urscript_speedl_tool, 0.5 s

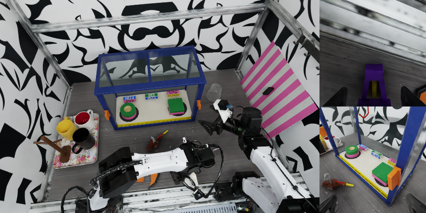R 187 669 402, -75 25 61, 63 1 78, 95. L 85 830 187, 1 100 1, -91 1 -42, 70. Camera 889, -2 83 56, 100 3 0

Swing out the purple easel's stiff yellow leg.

speedl(in_tool([-0.001, 0.000, 0.000, 0.00, 0.00, 0.00]), a=5) # right
rq_move(0) # right
speedl(in_tool([0.000, 0.001, 0.047, 0.00, 0.00, 0.00]), a=5) # left
rq_move(70) # left
